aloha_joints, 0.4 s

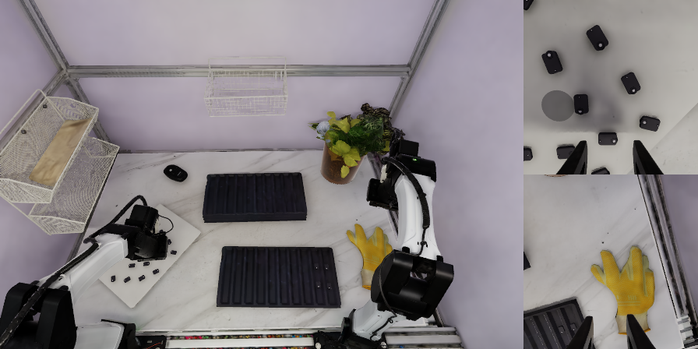R joints -19 92 94 -75 0 -1, 331 -410 213, 28 -9 -96, -30 -95 0, 27. L joints -10 77 44 -42 -2 -13, 262 265 51, 26 -1 -96, 5 -100 2, 34. Camera -121 -55 905, 63 -2 -77, -2 -100 0
[-0.177, 1.345, 0.769, -0.730, -0.038, -0.230, 0.37, -0.332, 1.612, 1.644, -1.300, -0.006, -0.017, 0.29]

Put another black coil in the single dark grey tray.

[-0.178, 1.457, 0.775, -0.736, -0.042, -0.240, 0.37, -0.332, 1.612, 1.644, -1.300, -0.006, -0.017, 0.29]
